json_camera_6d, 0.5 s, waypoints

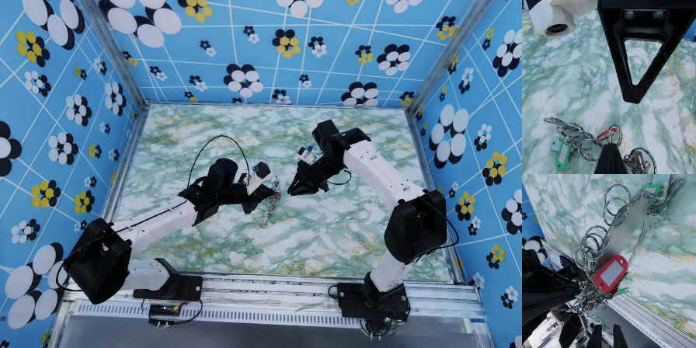R 93 51 829, -65 55 53, 75 39 53, 8. L 27 56 838, 85 2 52, 34 74 -58, 1. Camera 918, -1 -50 -87
{"right": {"position": [0.093, 0.051, 0.829], "rotation": [-0.081, -0.741, 0.666, 0.755, 0.391, 0.527], "gripper": 0.008}, "left": {"position": [0.027, 0.056, 0.838], "rotation": [0.397, -0.669, -0.629, 0.336, 0.743, -0.578], "gripper": 0.001}}

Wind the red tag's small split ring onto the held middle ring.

{"right": {"position": [0.088, 0.054, 0.835], "rotation": [0.137, -0.573, 0.808, 0.504, 0.742, 0.441], "gripper": 0.009}, "left": {"position": [0.029, 0.061, 0.837], "rotation": [0.465, -0.423, -0.778, 0.159, 0.904, -0.397], "gripper": 0.000}}
